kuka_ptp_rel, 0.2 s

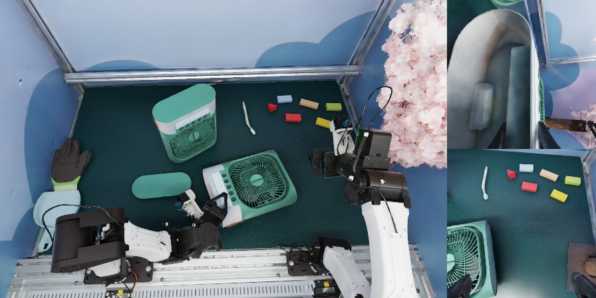R joints -8 49 59 -55 -9 -10, 249 -309 240, 69 6 -72, 9 -100 0, 95. L joints -80 94 24 45 -49 -99, 182 -12 95, 85 -46 -27, 14 -30 94, 30. Camera -106 -4 894, 50 -2 -86, -4 -100 0

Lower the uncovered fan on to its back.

L: PTP_REL {A1 -0.04, A2 -0.16, A3 0.05, A4 -0.50, A5 -0.13, A6 -0.05}
L: GRIP(62.4)
